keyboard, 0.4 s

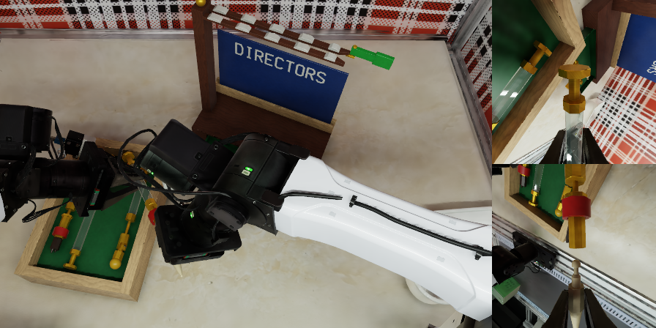R -82 567 160, -44 89 -14, 85 46 26, 13. L -167 622 301, 74 60 29, 42 -76 50, 14. Camera 755, 2 88 47, 100 -3 0

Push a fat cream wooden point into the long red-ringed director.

R> a3 f5 w10 q2 j1 x5 L> x14
